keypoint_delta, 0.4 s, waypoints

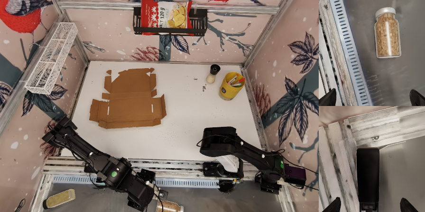R 524 874 91, 38 92 -12, -27 -1 -96, 71. L -32 781 41, 42 90 -12, -30 1 -95, 91. Camera 929, 1 87 50, 100 -1 0

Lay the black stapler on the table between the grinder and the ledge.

R512538497504496496507498505 L500500500
